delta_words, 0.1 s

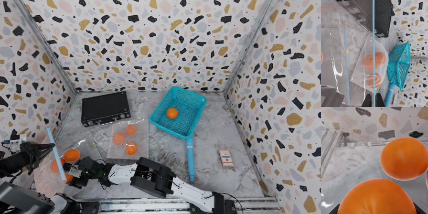R -422 760 194, -93 36 1, 1 1 100, 70. L -443 573 257, 44 49 75, 41 -86 32, 3. Camera 792, 2 77 64, 100 -2 0

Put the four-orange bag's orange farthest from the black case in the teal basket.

R right 10 up 10 away 6 tipaway 0 close 5 L right 0 tipaway 0 close 3
